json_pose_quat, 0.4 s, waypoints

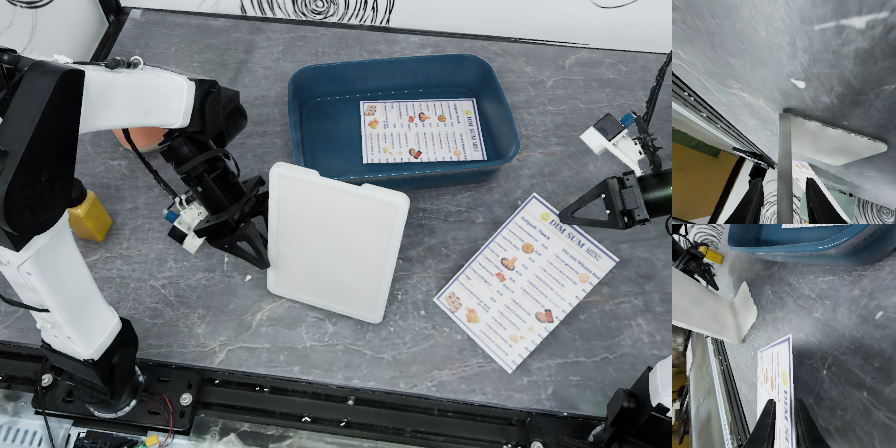R 286 -255 99, -5 83 -56, 49 -47 -73, 16. L 194 149 70, -37 -55 -75, 93 -18 -32, 31. Camera -141 9 708, 52 7 -85, 13 -99 0
{"right": {"position": [0.286, -0.255, 0.099], "rotation": [0.459, -0.851, -0.238, -0.097], "gripper": 0.016}, "left": {"position": [0.194, 0.149, 0.070], "rotation": [0.081, 0.687, 0.636, -0.342], "gripper": 0.031}}

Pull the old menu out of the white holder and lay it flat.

{"right": {"position": [0.303, -0.268, 0.054], "rotation": [0.425, -0.857, -0.290, -0.037], "gripper": 0.027}, "left": {"position": [0.192, 0.164, 0.090], "rotation": [0.102, 0.672, 0.631, -0.374], "gripper": 0.055}}
